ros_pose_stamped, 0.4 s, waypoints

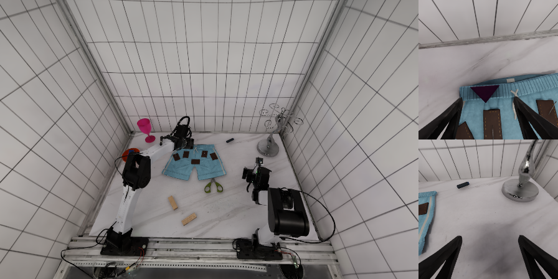R 384 -330 66, 89 -5 -45, -7 -100 -3, 93. L 576 90 66, 64 -5 -77, -8 -100 0, 81. Camera -124 -89 880, 67 2 -74, 2 -100 -1
right_pose: {position: {x: 0.3837, y: -0.3302, z: 0.0665}, orientation: {x: 0.852, y: -0.036, z: 0.522, w: 0.005}}
right_gripper: {position: 0.0926}
left_pose: {position: {x: 0.5762, y: 0.0904, z: 0.0662}, orientation: {x: 0.939, y: -0.038, z: 0.341, w: 0.014}}
left_gripper: {position: 0.0811}

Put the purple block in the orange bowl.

right_pose: {position: {x: 0.3838, y: -0.3302, z: 0.0667}, orientation: {x: 0.852, y: -0.036, z: 0.522, w: 0.005}}
left_pose: {position: {x: 0.5995, y: 0.0940, z: 0.0362}, orientation: {x: 0.941, y: -0.017, z: 0.337, w: 0.008}}
left_gripper: {position: 0.0810}
